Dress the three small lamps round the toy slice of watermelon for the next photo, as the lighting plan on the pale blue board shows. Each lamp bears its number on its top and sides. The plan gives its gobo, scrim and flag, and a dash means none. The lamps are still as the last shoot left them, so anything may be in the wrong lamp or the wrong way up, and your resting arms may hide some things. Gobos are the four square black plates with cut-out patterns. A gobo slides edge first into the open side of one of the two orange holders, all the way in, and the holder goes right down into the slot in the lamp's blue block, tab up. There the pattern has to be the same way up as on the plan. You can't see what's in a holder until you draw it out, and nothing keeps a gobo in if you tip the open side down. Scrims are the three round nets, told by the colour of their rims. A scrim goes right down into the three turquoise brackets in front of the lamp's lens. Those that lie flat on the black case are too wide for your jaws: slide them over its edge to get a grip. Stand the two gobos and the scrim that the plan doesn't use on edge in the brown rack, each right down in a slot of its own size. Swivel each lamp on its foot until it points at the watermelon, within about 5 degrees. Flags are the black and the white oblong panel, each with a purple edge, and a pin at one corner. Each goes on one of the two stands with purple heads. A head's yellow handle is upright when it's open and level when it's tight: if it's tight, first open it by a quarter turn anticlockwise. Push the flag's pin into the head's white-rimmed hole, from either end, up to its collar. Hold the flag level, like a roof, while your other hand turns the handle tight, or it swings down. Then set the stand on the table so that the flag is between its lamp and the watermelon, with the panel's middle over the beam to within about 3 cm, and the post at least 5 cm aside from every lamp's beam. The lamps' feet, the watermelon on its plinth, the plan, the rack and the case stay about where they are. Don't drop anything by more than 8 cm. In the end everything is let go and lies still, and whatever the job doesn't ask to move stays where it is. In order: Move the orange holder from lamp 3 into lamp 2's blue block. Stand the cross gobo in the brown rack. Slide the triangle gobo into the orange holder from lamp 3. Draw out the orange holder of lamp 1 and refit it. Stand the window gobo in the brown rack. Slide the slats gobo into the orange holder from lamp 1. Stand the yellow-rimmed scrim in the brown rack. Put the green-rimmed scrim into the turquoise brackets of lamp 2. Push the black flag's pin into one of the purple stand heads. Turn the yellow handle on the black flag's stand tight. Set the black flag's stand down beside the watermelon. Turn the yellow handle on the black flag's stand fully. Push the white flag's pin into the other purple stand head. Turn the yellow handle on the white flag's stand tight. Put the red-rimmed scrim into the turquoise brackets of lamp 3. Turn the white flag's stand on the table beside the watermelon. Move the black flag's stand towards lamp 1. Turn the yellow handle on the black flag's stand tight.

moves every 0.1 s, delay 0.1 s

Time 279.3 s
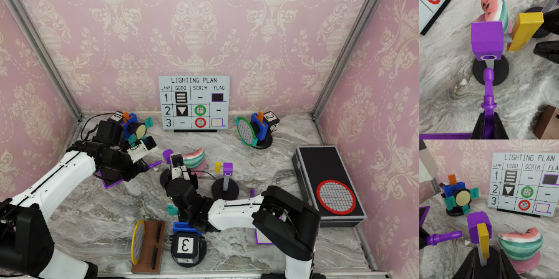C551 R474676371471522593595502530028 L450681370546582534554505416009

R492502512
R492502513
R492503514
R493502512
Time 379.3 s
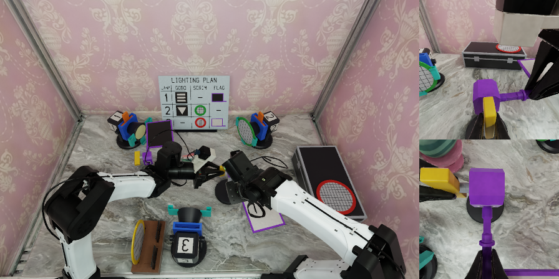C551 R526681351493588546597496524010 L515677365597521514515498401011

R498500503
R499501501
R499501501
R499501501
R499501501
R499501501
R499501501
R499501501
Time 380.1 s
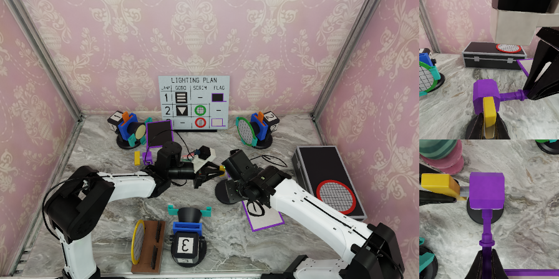C551 R526681351492588546597496524010 L515677365597521514515498401011

hold
hold
hold
hold
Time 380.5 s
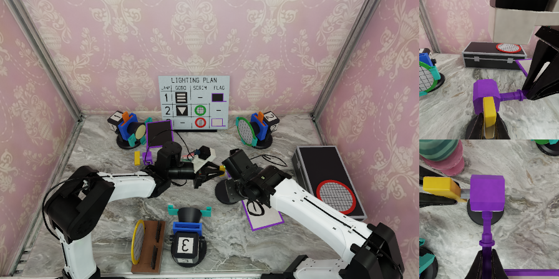C551 R526681352492588547597496524010 L515677365597521514515498401011

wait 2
R499501502
R499501505500500499491
R499501506
R499500506
R499500507501500500491
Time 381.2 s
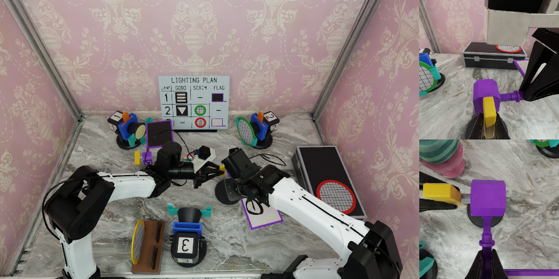C551 R525681353492588548597496524010 L515677365597521514515498401011

R499500505
R500500503
hold
hold
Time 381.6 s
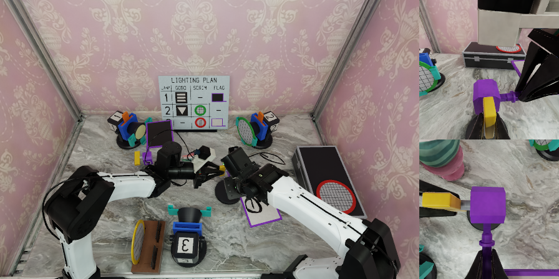C551 R525681355492587548597496524010 L515677365597521514515498401011

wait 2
R499499504
R498499508
R498499509
R498499508
R498499507
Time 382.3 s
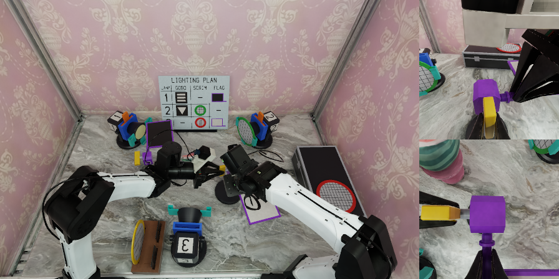C551 R524681357492587549597496524010 L515677365597521514515498401011

R498499506
R498499507
R498499507
R498499505
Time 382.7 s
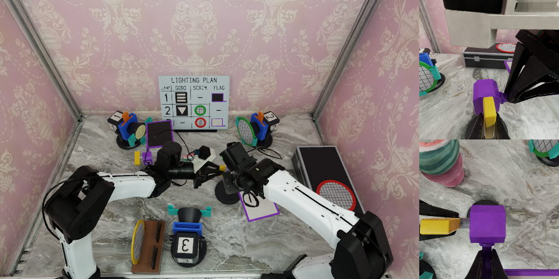C551 R524681359492587548597496524010 L515677365597521514515498401011

R499499503
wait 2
L500499500504501500500
L500499499507502500500
L501499499514503501500
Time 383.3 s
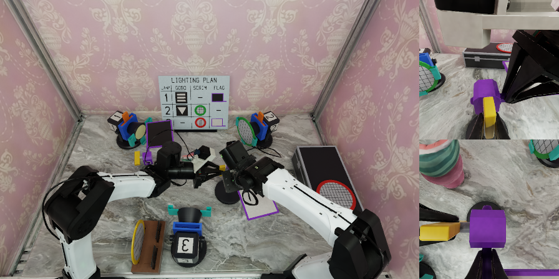C551 R523681360492587548597496524010 L515677365597521514515499401011

L501500499521504502500
L501500499526505503500
L500500499528506503500
L501500499530506503500
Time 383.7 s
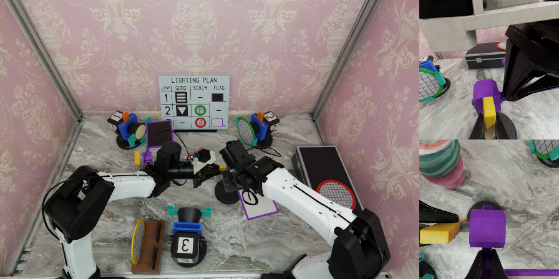C551 R523681360492587548597496524010 L515677365597520515512514402011

L501500499530506504500
L501500499531506504500
L501500499531506504500
L501500499531506504500
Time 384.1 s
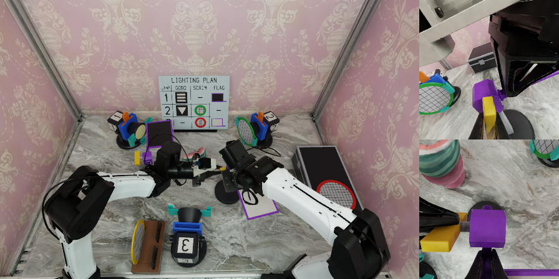C551 R523681360492587548597496524010 L515677365597520515506539408012

L501500499530506504500
L501500499530506504500
L501500499530506504500
L501500499530506504500
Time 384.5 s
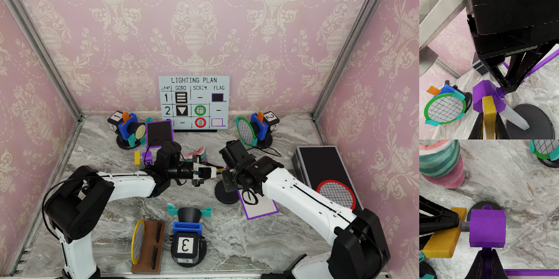C551 R523681360492587548597496524010 L515677366597520515500561421012

L501500499530506504500
L501500499530506504500
L501500499530506504500
L501500499530506504500
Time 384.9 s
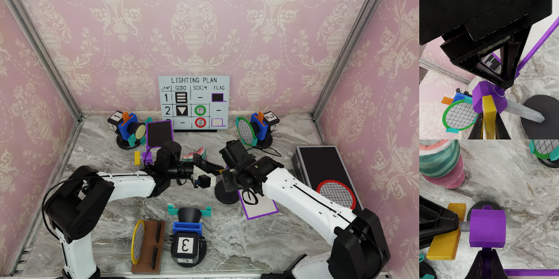C551 R523681360492587548597496524010 L514678366597519515493580440012

L501500499530506504500
L501500499530506504500
L501500499531506504500
L501500499531506504500
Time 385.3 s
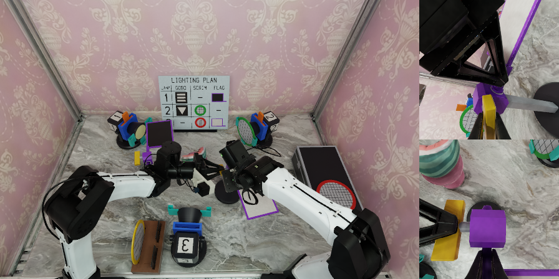C551 R523681360492587548597496524010 L514678366597519514488592463012

L500501499531506504500
L500501499530506504500
L500500500530506504500
L501501500526505503500
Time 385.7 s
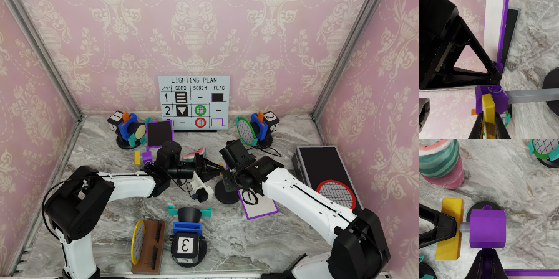C551 R523681360492587548597496524010 L514678366597519514483598488012

L501501500522504503500
L501500500515503502500
L500500500512502501500
L500500500510502501500
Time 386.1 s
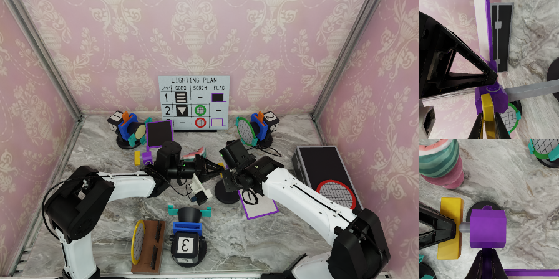C551 R523681360492587548597496524010 L514678366597519513481598502012

L501500500509502501500
L501500500509502501500
R500500499500500499516 L501500500508501501500
R500500499500500499516 L500500500507501501500
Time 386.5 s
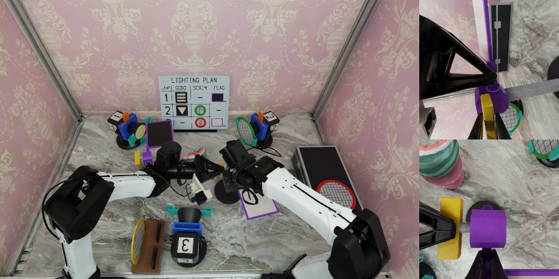C551 R523681360492587548597496524011 L514678365597519513481598505013

R500500500500501499513 L500501500505501501505
L499502504
L499502504500497501500
L499502503499497501500
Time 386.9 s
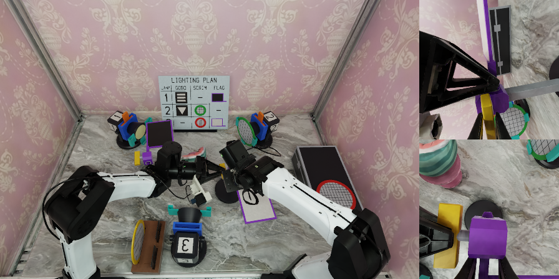C551 R524681361494587548597494524024 L515677364598518510481597512013

R498490499 L499503504499497501500
R497481497500501502500 L499503504499497501500
R502468498500503502500 L499503504499497501500
R507462499500505501500 L499502503
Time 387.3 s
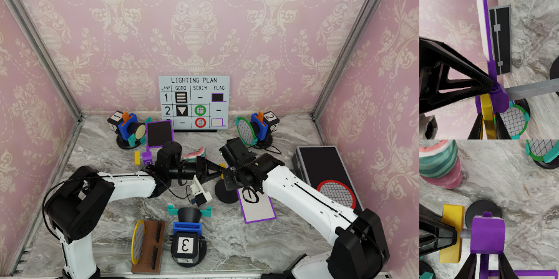C551 R524678361494588548597494524024 L515677364598518511481597512013

R519464502499512500500 L499503502498498501514
R532474502496519499500 L499503502498498501514
R542487501493524497500 L489501498495499500509
R545494501492526496500 L479503495491499501500
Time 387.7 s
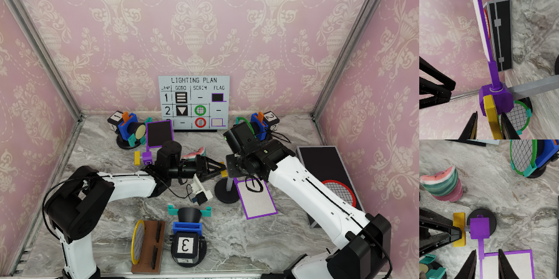C551 R527664364496586551599496513024 L515676366598517514481597515026

R543497499493526497506 L468494493488499501500
R542498499494526497506 L460484490487499500500
R532500496495520498500 L468485488487501500500
R529501497496518498506 L468493487481499503500
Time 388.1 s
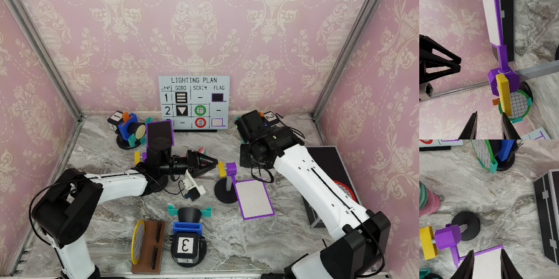C551 R540661367511588547599494488030 L507668369597513519484597517026

R529501496496518498506 L469513488471497507500
R528501498497518498500 L469524490466496509500
R532500498497521497506 L466524493463493508500
R536501498497523497506 L465525495460490507500
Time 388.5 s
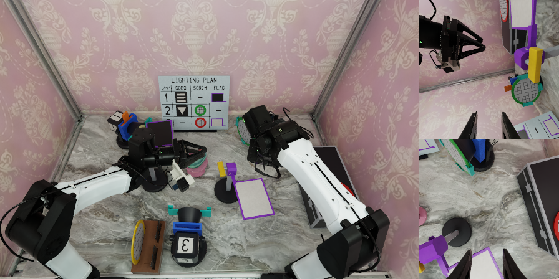C551 R547660368519588543596493471036 L498656370597510524486598514026

R541502498497526497509 L465526496457488506500
R543503497497527497506 L466525498456487506500
R542504495497527496509 L467527500456485505500
R542505494498527496506 L467528500457484504500
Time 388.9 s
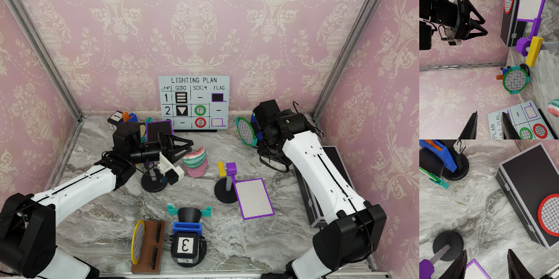C551 R559659370531588537586492449047 L488652372593515533487599493026

R542507493498527495508 L467531498457483503500
R542507492498527495506 L467531497457483502500
R542508492499527495509 L468530496457482501500
R542509491499527495506 L468530495458482500500
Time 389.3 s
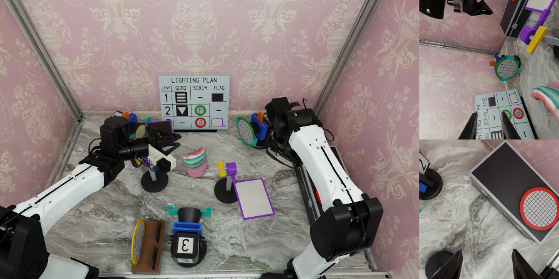C551 R571661370542587527569489428058 L479649375587521544491595470026

R542511489499527494509 L468531493458481499500
R542512489499527494506 L467532492459481498500
R542514488499526493510 L467532491459481497500
R542516486499526493507 L468532490460480497500
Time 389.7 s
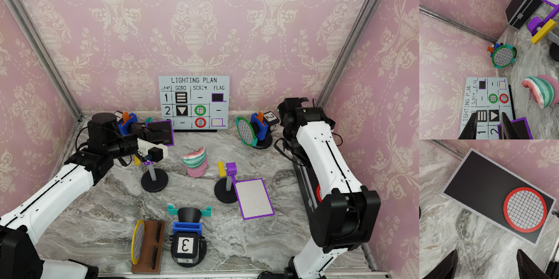C551 R584664370551585516547488413069 L470647377580528553502587451026

R542519484499526492510 L468532488460480496500
R541523483498527492507 L468532486461480496500
R541528481498526492511 L468533484461479495500
R540531480497526492508 L469533483462479494500
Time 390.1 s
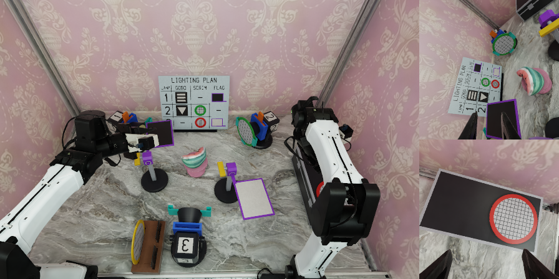C551 R596668368558582504522489403082 L460645378571534562517576438026

R528524482497519493505 L478534482467485495500
R526524481498518493500 L479534482468485495500
R527527479498518493500 L478534481468484495500
R525527478497516494500 L480533482470486495500
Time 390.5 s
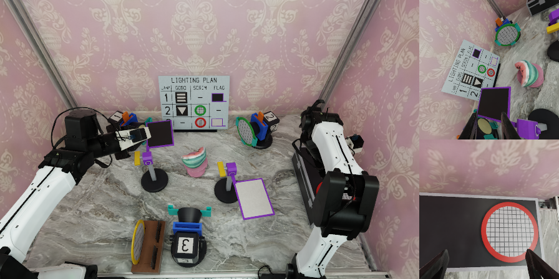C551 R606674366561579493501491400088 L453645377563541566531565431026

R524531479496515494500 L477531480470484494500
R519533480496513494500 L475531478469482493500
R513526483496509495500 L471531475468479492500
R508517485496506496500 L470530473467478492500
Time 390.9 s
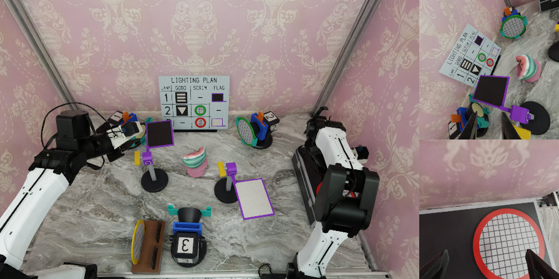C551 R613683362563576485487491401088 L447644376555545570545554429026

R504507488496503497500 L471531472467477491500
R503505488495502498500 L471532471467477490500
R502505486494502498500 L472535468467476490500
R502505486494502499500 L472534467467476489500
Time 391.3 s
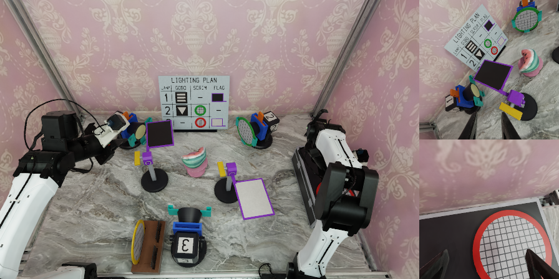C551 R614684363564575485484493401088 L438643373543551574563541434026

R501505487494502499500 L473533465468476489500
R501503490495501500500 L473532464469475489500
R500502493496501500500 L474534462469475489500
R500502495 L476534461470476489500
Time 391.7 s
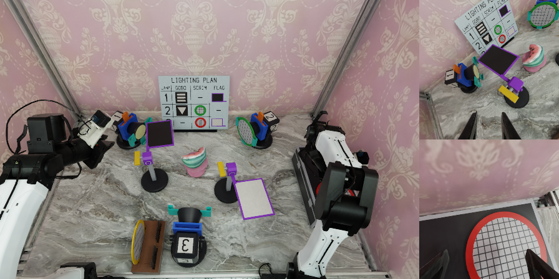C551 R614685360565574481483490402088 L429642368532558575580527446026

R499501497 L483534466473481490500
R499501499 L487534467475483491500
L489533469476485491500
L489532469477486492500
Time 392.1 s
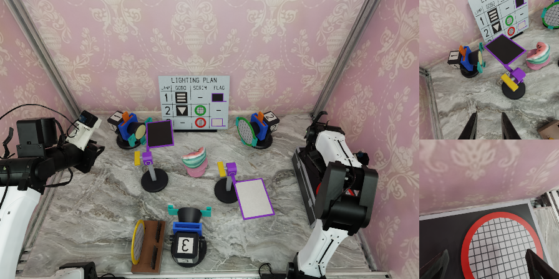C551 R614686359564574479482488402088 L423642363523563574589517458026

L490530471478487492500
L494531473479490493500
L495531474480491494500
L496531474480491494500
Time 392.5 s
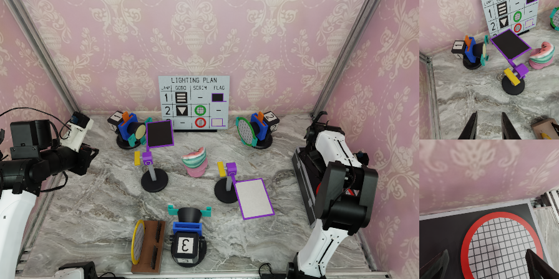C551 R614686359564574479482488402088 L420642360518566573594512467026

L495530474480491494500
L495529473481491493500
L496529475481492494500
L499530477482494494500
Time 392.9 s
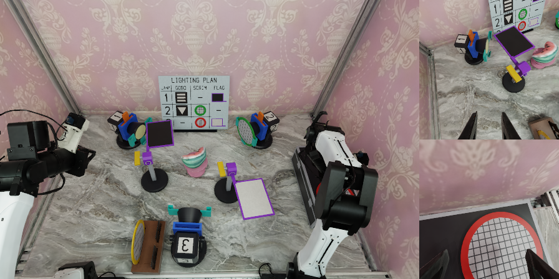C551 R614686359564574479482488402088 L418642358515567573596509472026

L501530479483496495500
L501530480483497495500
L502530480483497495500
L502530481483497495500
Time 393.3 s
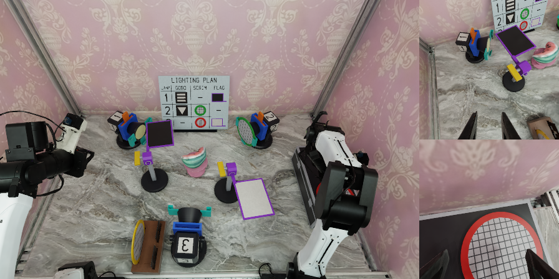C551 R614686359564574479482488402088 L417642357514568572596508474026

L502528482484498496500
L502525485486499497500
L502522488488499498500
L502517491491500498500
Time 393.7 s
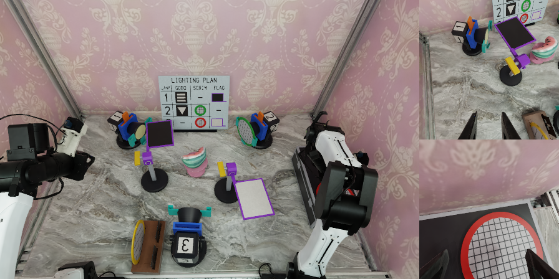C551 R614686359564574479482488402088 L418646355514573567597503476026

L501511493495500499500
L501505496
hold
L500498500
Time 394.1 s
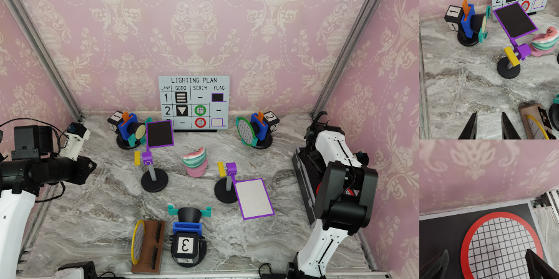C551 R614686359564574479482488402088 L418650353515577561597500476026

L500497501
L500497501
L500497501
L500497501
L500497501
L501498501
L501498501
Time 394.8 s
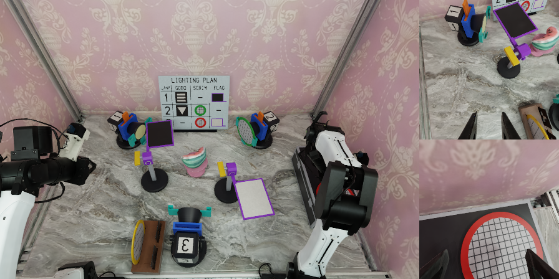C551 R614686359564574479482488402088 L418650352515577562597500477026

L501498501
R499506501 L501499501
R497511501501499500500 L501499502
R497513500 L501499502
R497515498
R498513499
R497513499
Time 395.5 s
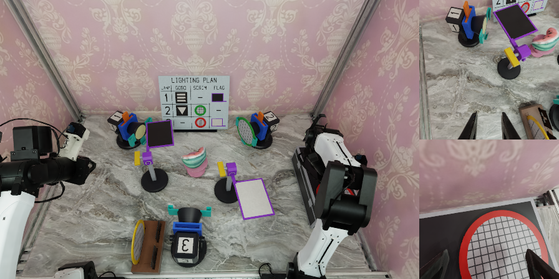C551 R614689359565574480482489402088 L418649353515577562597500477026

R497512499
R497512499
R497512500
R497511499
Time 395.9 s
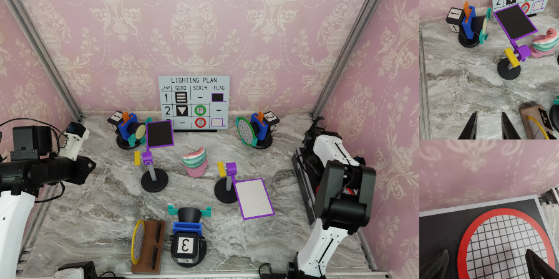C551 R614691359565574480482489402088 L418649353515577563597500477026

R497508499
R497506499
R497505499
R497504498
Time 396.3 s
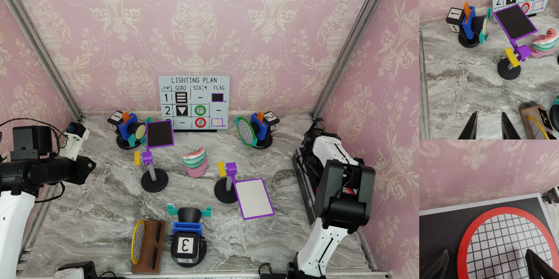C551 R614692359565574480482490402088 L418649353515577563597500477026

R497504498
R497504498
R498502499
R498502499
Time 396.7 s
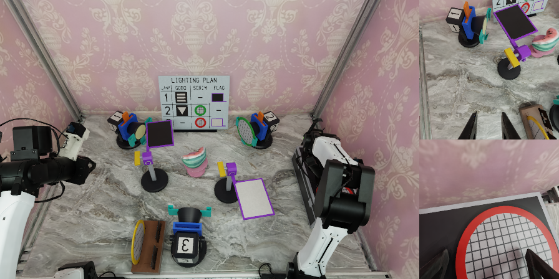C551 R614693359565573480482490402088 L418649353515577563597500477026

R498502499
R498502499
R498502499
R498502499
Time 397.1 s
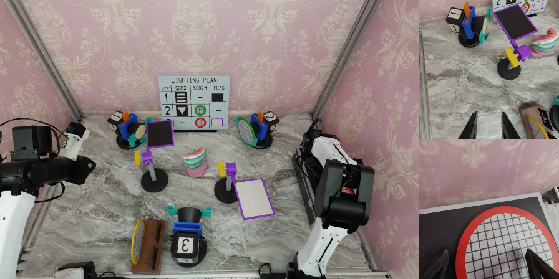C551 R614693359566573480482490402088 L418649353515577563597500477026

R498502499
R498502499
R498502499
R498502499
R498501495
R497500491
R496500485
R496499478497500502500
R495499474496500502500
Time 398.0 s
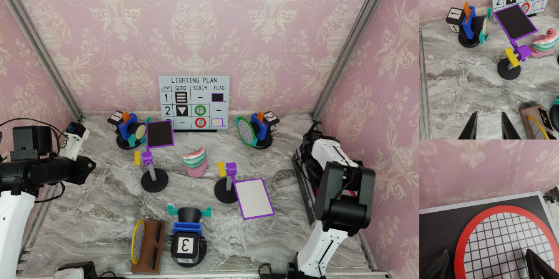C551 R614693358566573483482493402088 L418649353515577563597500477026

R497498474495500502500
R498498477495501502500
R499498480494501501500
R499498481494500501500
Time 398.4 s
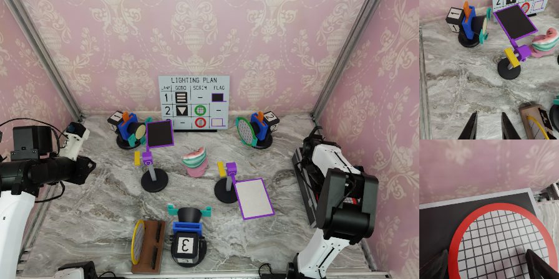C551 R612694354565574484482494402088 L418649353515577563597500477026

R499498479494500501500
R499498477493501501500
R499498477493501501500
R500497479493501501500
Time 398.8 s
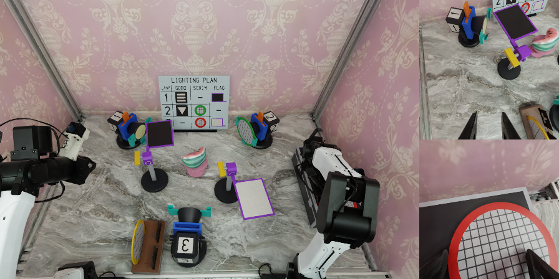C551 R612694352565574485482495402089 L418649353515577563597500477026

R500497481493500500500
R500497483493500500500
R500497485493500500500
R502497485493501500500
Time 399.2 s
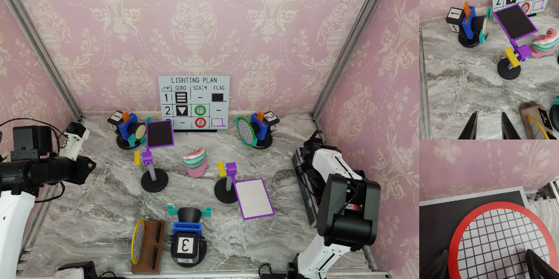C551 R611694351565575485482495402089 L418649353515577563597500477026

R502497485493501500500
R501497486493500500500
R500498488494500500500
R501498491496500500500
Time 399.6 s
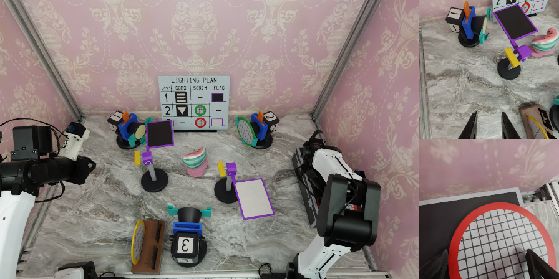C551 R611693349565574483483492402089 L418649353515577563597500477026

R501499495
R501500498
hold
hold
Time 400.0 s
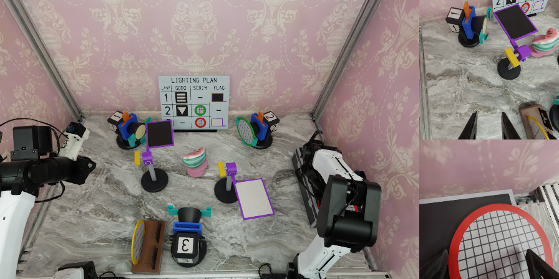C551 R611693347565573480483488402089 L418649353515577563597500477026

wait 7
R501499507
R502497512
R502485516
R503473519
R496466506502496505500
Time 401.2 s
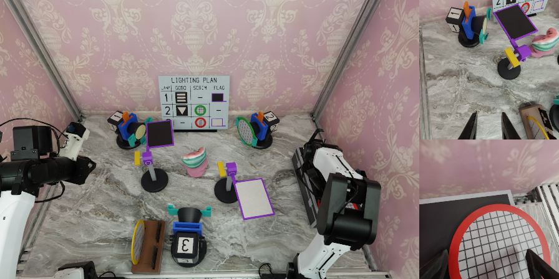C551 R611692347563574477483485403089 L418649353515577563597500477026

R488461493504492509500
R482465479504488515500
R479468474505486517500
R484481484504488513500
